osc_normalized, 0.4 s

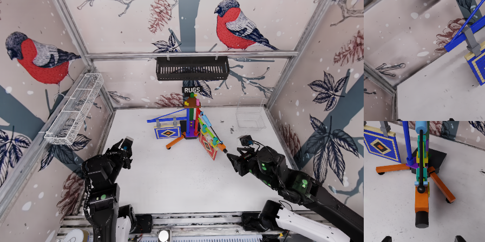R 208 -153 271, 78 42 -47, 47 -88 0, 49. L 259 303 280, 97 -14 -18, -21 -82 -53, 32. Camera -126 65 876, 65 -1 -76, -2 -100 -1

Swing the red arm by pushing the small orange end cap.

[-0.001, 0.004, -0.001, 0.000, 0.000, 0.000, -0.09, -0.158, 0.148, 0.051, -0.310, 0.213, 0.235, 0.30]
